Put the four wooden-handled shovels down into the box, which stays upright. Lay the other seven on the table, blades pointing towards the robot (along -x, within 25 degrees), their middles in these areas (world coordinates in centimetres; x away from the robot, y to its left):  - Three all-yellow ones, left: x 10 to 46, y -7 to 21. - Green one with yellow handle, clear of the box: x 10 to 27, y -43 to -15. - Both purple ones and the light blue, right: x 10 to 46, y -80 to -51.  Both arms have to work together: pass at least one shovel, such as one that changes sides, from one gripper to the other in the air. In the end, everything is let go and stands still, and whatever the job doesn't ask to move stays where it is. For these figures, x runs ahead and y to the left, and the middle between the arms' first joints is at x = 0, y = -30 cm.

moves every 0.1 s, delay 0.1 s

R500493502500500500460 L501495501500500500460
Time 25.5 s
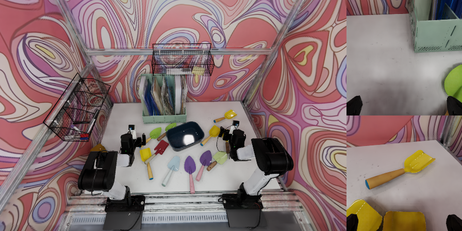C550 R595699389514534593599502485097 L438701378497544590600503502096

R500486504500500500460 L502489501499500500460
R494469508499497498475 L511485500495503501469
R488451512498495495495 L521480501492505502490
R468447507493486486500 L538489493483509505495
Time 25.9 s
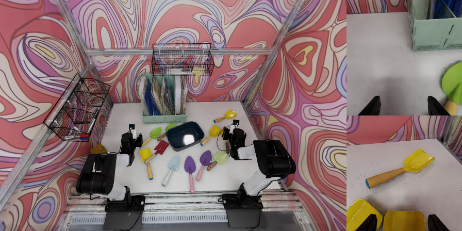C550 R595696390513536592599501485054 L440699378499546589600503500051

R449457498485477478500 L548505482474511508500
R431484480476466467500 L555522463464514514500
R424504467470460459500 L554531448459515519500
R424519452470454454500 L545530433458516525500
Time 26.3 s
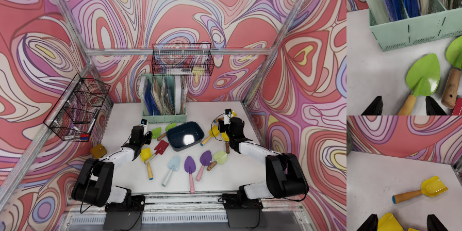C550 R578678391499540592598481510053 L459695376509562578598509482048

R427524445473450452500 L534526423460516530500
R437525437477447453500 L517520421464515534500
R443522434481444454500 L505513421467515536500
R451518430484442456500 L492504434474511533500
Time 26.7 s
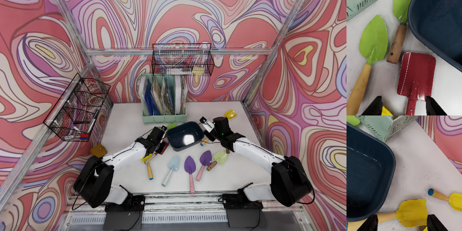C550 R552683377480566572562452562053 L478699357506585552586522454048

R456515428487440458500 L485498446480509529500
R465514425488439461500 L480497462487505523500
R472514423489438462500 L480497473491502517500
R482514421489437463500 L482498484494500512500
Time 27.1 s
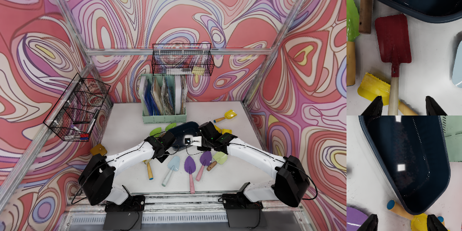C550 R535687356473583549494448585053 L479698343491593537573531439048

R489513419489435464500 L487498491496499508500
R499510419489435465500 L490498495498499506500
R506509421489435466500 L493497497499499505500
R514509427489438469500 L493497497499499504500
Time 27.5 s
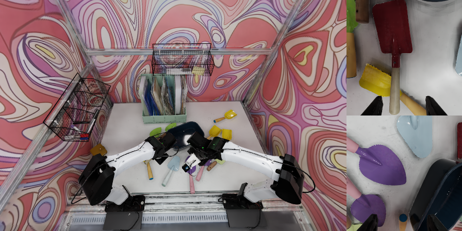C550 R528690332479594526429467562053 L477698341487593534571533438048

R519510433489442472500 L494497497499499504500
R522514447490452476500 L495498498499499503500
R521517458491461481500 L496499498
R518516473493475486500 L498500499
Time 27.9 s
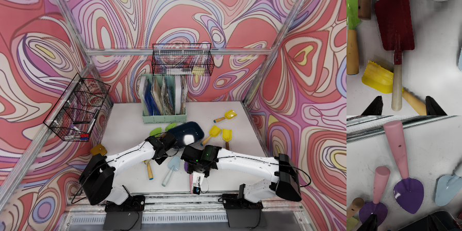C550 R528693314492599512402490515053 L475697340484593533571534438048

R517516482494486490500
R514511489495493492500
R511507491496496494500
R509504493497497495500
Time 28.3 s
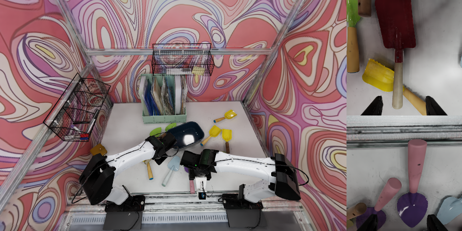C550 R531697310497600509400497500053 L475697340483593533571535438048

R509503493497498496500
R509503493497498496500
R509503493497498496500
R508502494497498496500
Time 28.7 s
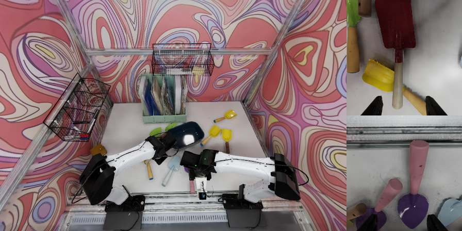C550 R531697310498600508400498499053 L475697340483593533571535438048

R507501494497499497500
R505501496498499497500
R504501497
R502501499
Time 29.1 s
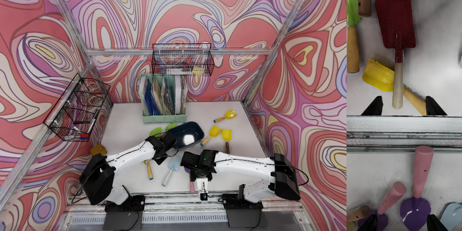C550 R532697308500600506400500498053 L475697340483593533571535438048

hold
hold
hold
hold
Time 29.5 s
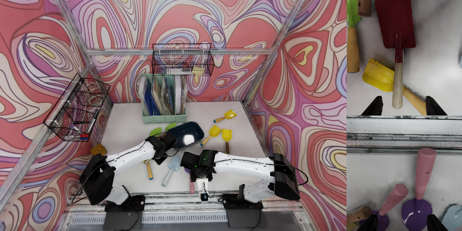C550 R533698308501600506400501498053 L475697340483593533571535438048

hold
R494502495496500500495 L494503501500500500495
R488504490492500500495 L488507501499501501495
R479514482486501500500 L480519503
R471520477482501502500 L473532503497502502500
R474529481486501503500 L476538503498502501500
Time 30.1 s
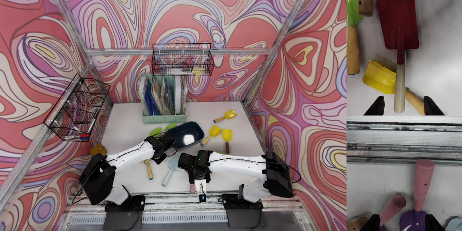C550 R531702305505600496400505497049 L472701341482593532571535439044

R478534488491502505500 L485537505
R484529494496502506500 L493531506501503499500
R489525497498502506500 L495526506500503499500
R488516500500502506500 L497518504
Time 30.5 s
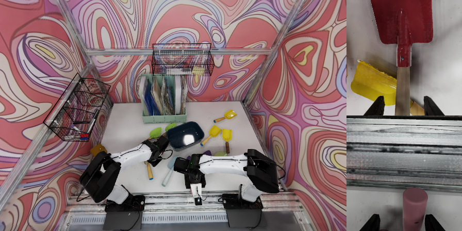C550 R528712300507599486400506496049 L466711342480593531570535438044

R489510501500502505500 L496513502
R490505501500502504500 L496509499
R493503501500502503500 L495508496
R495502500500502502500 L495507495
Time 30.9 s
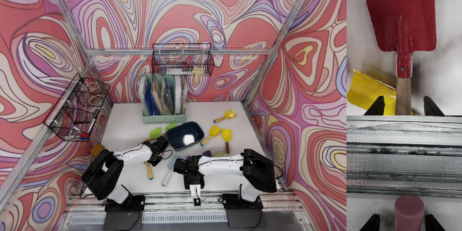C550 R527715301504599486400503496049 L466713343482593533569536437044

R496502500 L495507494
R496501500 L494507494
R497501500 L494507494
R497501500 L495506494
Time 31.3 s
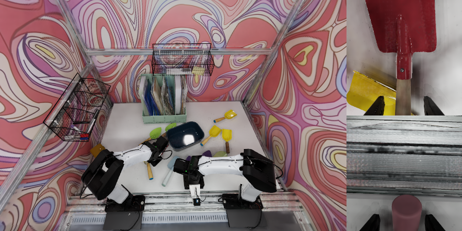C550 R526715301503599486400502496049 L466714343482593533569535437044

R498501500 L498503496
hold
hold
hold
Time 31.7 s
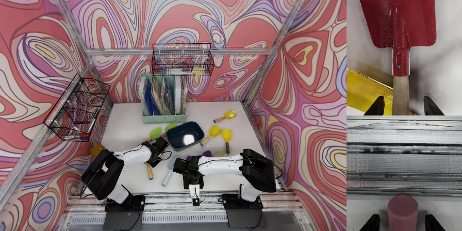C550 R525716301502599486400501498049 L465715342482593531569535436044

hold
R501500500500500500460 L500500500501499500460
R501500500500500500460 L500500500501499500460
R500500500500500500471 L500500500500500500479
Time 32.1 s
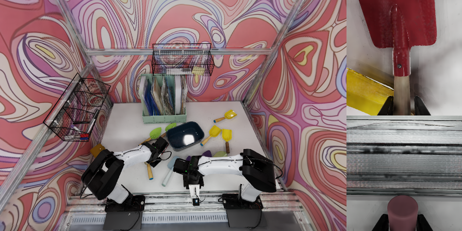C550 R525716301502599485400501498026 L465715342482593531569534436020

R500500500500500500478 L499500500500500500483
R500500500500500500478 L499500500500500500483
R500500500500500500478 L500500500500500500483
R499491500 L496494499
R498483501 L492487498
R501466512500509500490 L488469497
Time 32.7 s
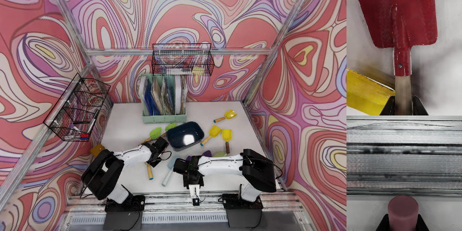C550 R525716301502599485400502498023 L465715342482593531569534436019

R501450524501518500490 L485452496
R512449546502537501490 L497434505501503499490
R524455562503552500490 L509423514501505499490
R540470568502562497490 L530434528499511500490
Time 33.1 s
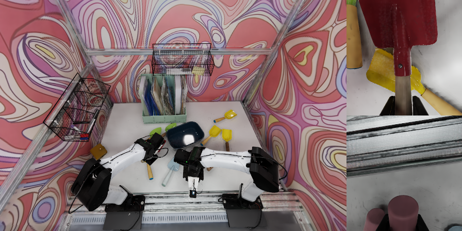C550 R526705310497599486402500521023 L462701343483593532569535437019

R545479568501565496490 L543451536497516501490
R549485565502567497490 L554479541495520503490
R553487564503567498490 L561494543495522503490
R559490559504568498490 L564502543498523502490
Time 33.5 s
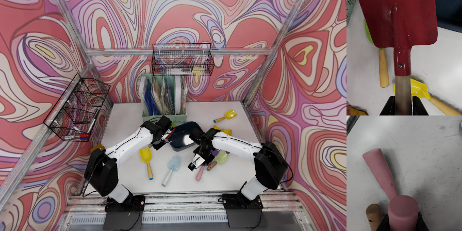C550 R541702332492599488438505579023 L476687357487593534561534428019

R563491557505568498490 L567505545500523500490
R569493551506568498490 L564508540501521499490
R574495545506568498490 L561510537502520498490
R579497536505569498490 L551509529502517498490
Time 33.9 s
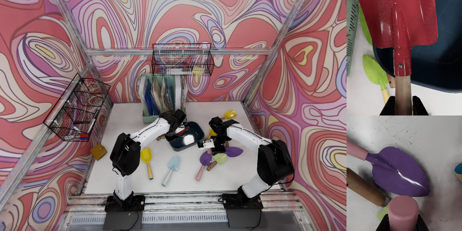C550 R563702348488599495506506600023 L495692371492594533543533416019

R582498530505569498490 L542506523502514498490
R585501522506569498490 L531501515502510498490
R588503515506568498490 L523498511503507497490
R585507507506565497490 L516505506502505497490
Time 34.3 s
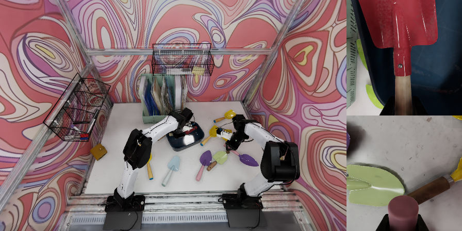C550 R590704355489599503572506569023 L505696377495594533533533411019

R582509502506562497490 L512513505502503497490
R566514500506551497490 L510530504502503498490
R554518499505541496490 L507545501
R534520502504526496490 L506545502
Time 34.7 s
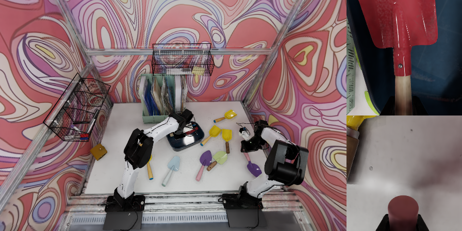C550 R613709352493599510599506514023 L506701378496594534531533411019

R521520505504515496490 L508538504502502497490
R514513507504507496490 L511521507504501496490
R511507509504504495490 L512510508504501495490
R512502509504502495490 L511505507503501496490
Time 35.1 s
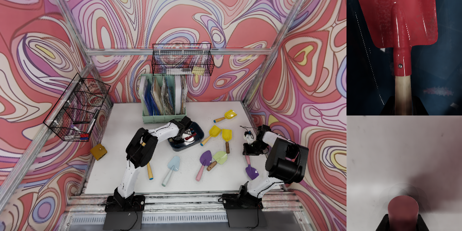C550 R617716350494599510600506499023 L505713377496594533530533410019

R511499507503502496490 L508504504502501497490
R510499505502501496522 L507503502501501498529
R509498504502501496522 L507502501501501499529
R510490505502501496519 L507494502500501499524
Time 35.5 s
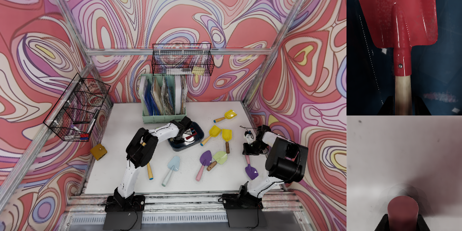C550 R618716351495599512600505498034 L506714378497594535531534411034

R510483506502501496500 L507487503
R503465506502496496500 L506466502500502500500
R497448508503490496500 L505448501500503500500
R476448505504471495500 L489436484497514505500
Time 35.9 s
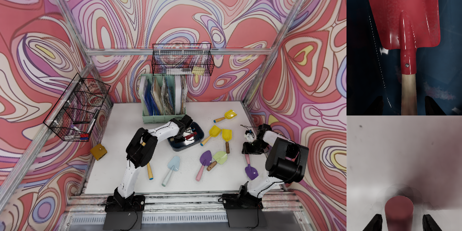C550 R619713352496599512600504498044 L507709379498593535531534411047

R456456500504453495500 L474429466494524509500
R441473491503440495505 L455440444490538514505
R440482487503434496505 L445454431488547516505
R442490483504432496500 L437483422486554518500
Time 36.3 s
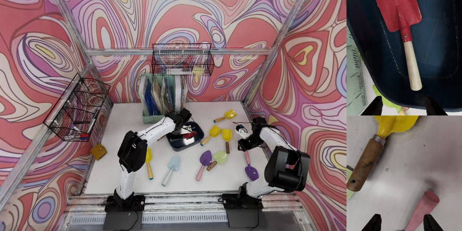C550 R605701354494599515591499541047 L501691371499594533507533406050

R443494481505431497500 L437502422485557518500
R445496477506430497500 L443514424485558514500
R447496476507430498500 L449516428486557511500
R450496473508431499500 L457516435488553507500
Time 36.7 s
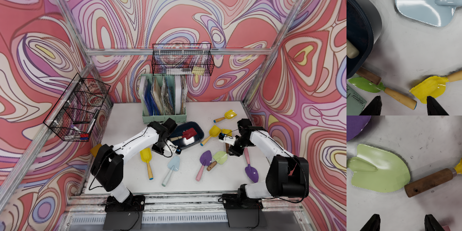C550 R586701348488599511544495590048 L480692346495598519454514412051

R453497471509432500500 L463517440489550504500
R460497470509437500500 L472515452490541502500
R465497470508441501500 L478513461492534501500
R473497476507451501500 L488508475494524500500
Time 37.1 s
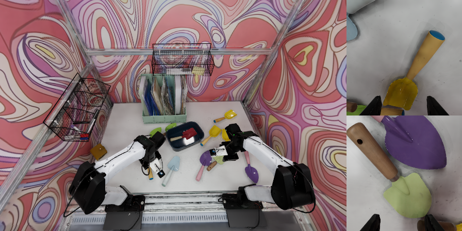C550 R571701339483598508480489597048 L467699329495599510420502440051

R479498479506460501500 L493504482495517499500
R487498485504472501500 L497500490497510499500
R492497489503480502500 L499499493498506499500
R495496494502488502500 L499498494498503499500
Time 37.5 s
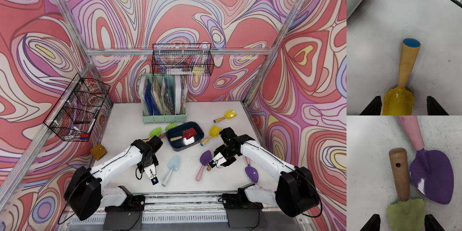C550 R565701334480598505446485583048 L465701324495600508411499454051

R497496495501492502500 L500498495
R497496496501495501500 L499498495
R498496496501496501500 L499498495
R498496496501497501500 L499498495
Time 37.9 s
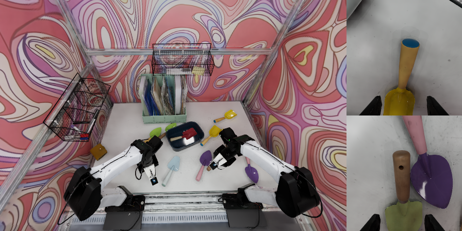C550 R564701333479598505441484579048 L465701324496600508410500456051

R498496496501497501500 L499498495
R499497496 L498499496
R499499497 L498500497
L499500499
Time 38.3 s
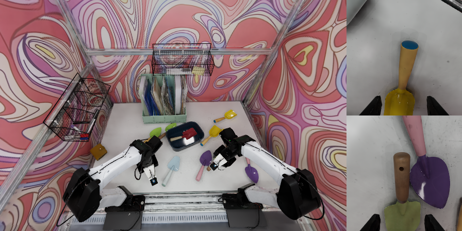C550 R564700333479598506439482577048 L465700323497600507410500456051

hold
hold
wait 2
R494500497 L500508502500499500500
R488500493499500501500 L500516504500498500500
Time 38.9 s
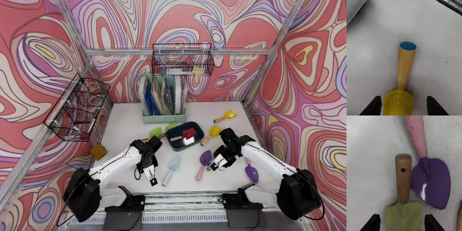C550 R564700332478598505438483577048 L465700323496600506410499456051

R481509491 L500530505500497500500
R478518492499503501500 L502540507500497499500
R482528498500504501500 L504539508501498498500
R487532507501506502500 L507533509503499497500
